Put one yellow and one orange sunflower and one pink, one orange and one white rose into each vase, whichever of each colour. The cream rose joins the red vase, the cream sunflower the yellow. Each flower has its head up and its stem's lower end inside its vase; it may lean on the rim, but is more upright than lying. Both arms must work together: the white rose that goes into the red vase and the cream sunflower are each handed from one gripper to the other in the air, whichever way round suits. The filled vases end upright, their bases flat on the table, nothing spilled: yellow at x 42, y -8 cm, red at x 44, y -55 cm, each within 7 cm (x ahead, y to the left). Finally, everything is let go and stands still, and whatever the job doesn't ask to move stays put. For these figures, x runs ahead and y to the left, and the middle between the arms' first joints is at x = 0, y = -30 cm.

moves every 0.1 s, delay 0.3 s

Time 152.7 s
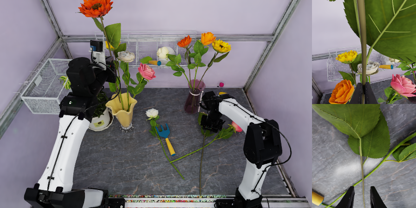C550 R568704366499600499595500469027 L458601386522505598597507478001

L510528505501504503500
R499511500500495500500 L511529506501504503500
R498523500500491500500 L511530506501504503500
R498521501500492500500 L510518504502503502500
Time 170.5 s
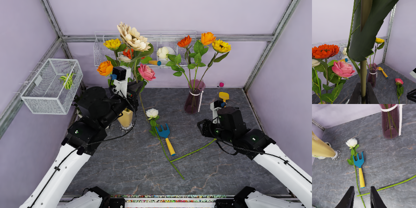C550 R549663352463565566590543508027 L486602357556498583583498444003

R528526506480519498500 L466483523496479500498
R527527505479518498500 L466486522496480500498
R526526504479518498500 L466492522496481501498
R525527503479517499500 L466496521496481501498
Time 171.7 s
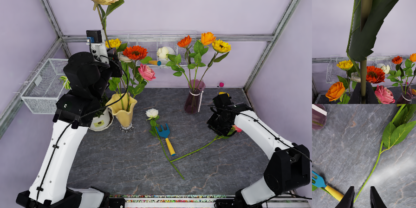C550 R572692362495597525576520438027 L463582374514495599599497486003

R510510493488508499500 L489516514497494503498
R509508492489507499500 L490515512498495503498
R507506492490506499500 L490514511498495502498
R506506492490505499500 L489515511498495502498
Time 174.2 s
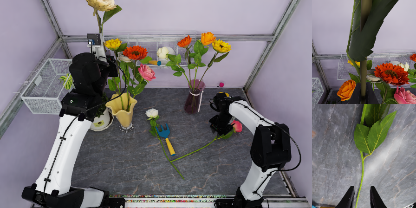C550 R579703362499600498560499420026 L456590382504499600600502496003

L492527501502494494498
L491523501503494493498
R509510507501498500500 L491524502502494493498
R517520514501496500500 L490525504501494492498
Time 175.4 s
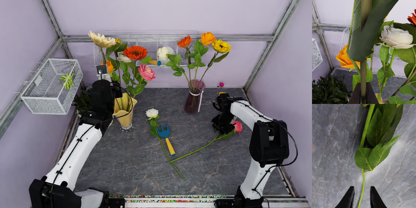C550 R584709367499600499560500420026 L450628388489512599599496512003

R499515499 L498511505499498496498
R499516498 L497511506499498496498
R500516496 L498512505498498497498
R500515495 L498512505498498497498
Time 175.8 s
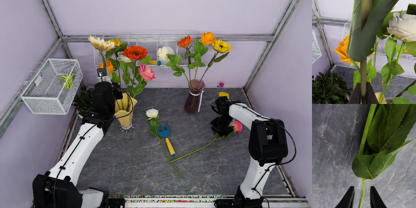C550 R584714367499600499560500420026 L449633390487515598599494514003

R500514495 L498511504498499497498
R500514496 L498511504498499497498
R499514496 L498511504498499497498
R500511495 L500508504
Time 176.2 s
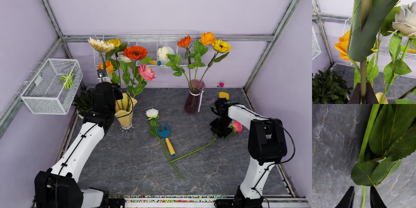C550 R584717367499600500560500420026 L448636392486517598599493516003

R500508494 L501506503
R500506494 L501504502
R500506494 L501503501
R500506494 L501503501
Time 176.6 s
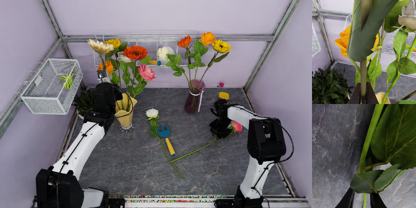C550 R584719367499600500560501420026 L447639392485518597598493517003

R500506493 L501503501
R500505494 L501503501
R499502497 L502502501
L502501500
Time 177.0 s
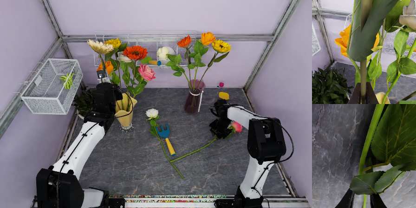C550 R584720367499600500561501421026 L447639392485519597598492517003

hold
hold
hold
R499500500500500500474 L500505502499500500498
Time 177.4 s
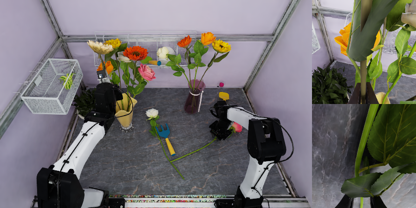C550 R584721366499600499562500421026 L447639393484519597598491518003

R499500500500500500474 L499509504
R499500500500500500491 L498512505498499500498
L497512505498499499498
L497509504498499499498
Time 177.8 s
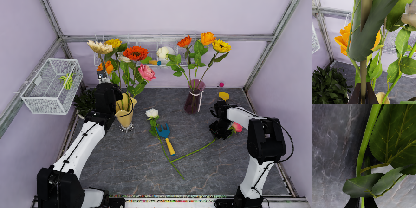C550 R584721366499600499562500421008 L447640393484519597598491518003

L496508504
L497508504499499499498
L497509504498499499498
L498505503
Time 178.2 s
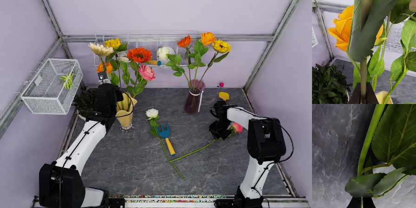C550 R584721366499600499562500422005 L447644394484522596598490519003

L498502502
L498500501
L498500500
hold
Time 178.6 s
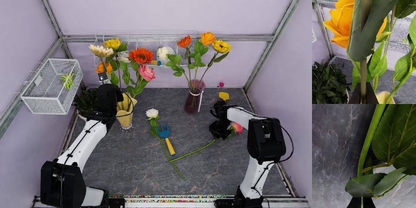C550 R584721366499600499562500422005 L446646395483524596598490520003

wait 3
R500485502503499498496 L499499500500500501524
R500470504507498495496 L499499500500500501524
R501460505509497493496 L500499500500500501517
R501447509514497491496 L494499493500500501522
R502441513516496491496 L488499485500500501522
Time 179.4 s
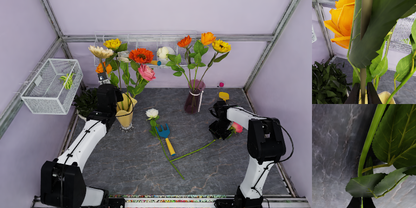C550 R583721366500600499563499422005 L446646395483524596597489520017

R502444512515497491496 L485499480500500501512
R502445511515496491496 L492497472
R502446510515495491496 L502495467
R502449509514495491496 L506498469
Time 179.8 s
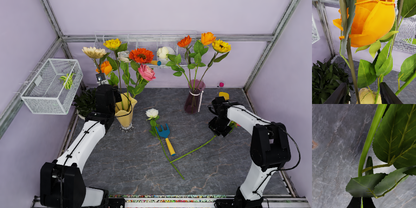C550 R582709367506599509567503426005 L443647394482524595597489521047

R502446511516494491496 L508501467
R501444512517494491496 L509503466
R502448511516494492496 L508505468
R501445512517494492496 L506504467
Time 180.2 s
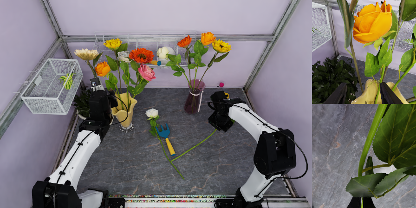C550 R580697370513597521571506430005 L441644385482522596597488521047

R501443513518493492496 L505504465
R500447512517493492496 L504506468497498501500
R500444512518493492496 L503507467497498500500
R500442512518493492496 L503510466496497500500
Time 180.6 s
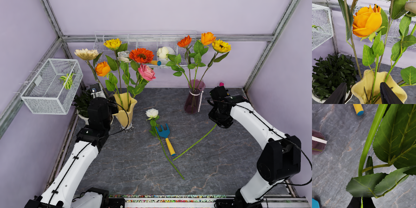C550 R579685372517593533576509436005 L444643375484521596598489518047

R500446512517494493496 L503513469496498500500
R500443512518493493496 L503519471494497499500
R499441512519493492496 L502527472492497499500
R499444511519493493496 L502528476492497499500
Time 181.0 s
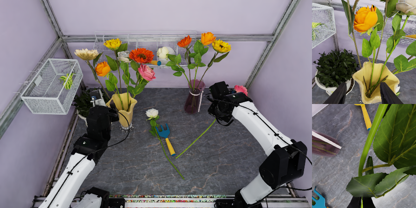C550 R577674375520587546582511444005 L447643365485521597598489517047

R498439513521493494496 L503532477491497498500
R499436514522493494496 L504533478490496497500
R499439514521494495496 L504531481491496498500
R498436514522493494496 L504533481489496498500
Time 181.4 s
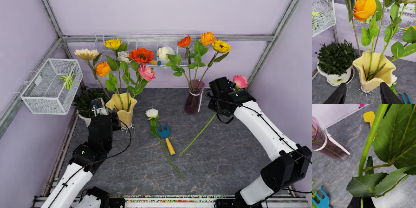C550 R575663378521580557587511452005 L449647358486526596598488517047

R497434513522493494496 L505535481489496497500
R498438512521494495496 L504531483490496498500
R497434512522493495496 L506534484488496498500
R498432511523493495496 L508534484487495498500
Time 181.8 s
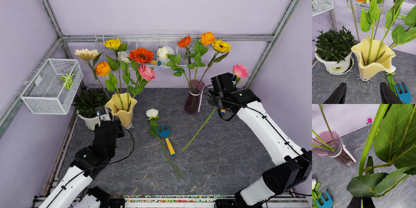C550 R573652381520571568591511461005 L452655353487535593597486518047

R498436510522493496496 L507530486488495498500
R497431510523493496496 L510530487487495499500
R497428510524492496496 L511527488487495498500
R497432508523493497496 L511520490489496498500
